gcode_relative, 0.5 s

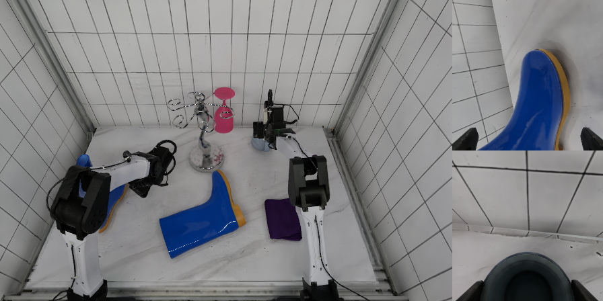R 674 -225 99, 81 9 -58, 12 -99 0, 75. L 398 309 93, 29 76 -58, -15 -57 -81, 92. Camera -136 -57 886, 65 0 -76, 0 -100 0

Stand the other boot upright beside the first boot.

T1 G91 G1 X-0.1 Y0.5 Z1.3 A0.0 B0.0 C0.0 S86.5
T2 G91 G1 X-10.6 Y-30.5 Z50.1 A-3.4 B-7.1 C-2.1 S92.8
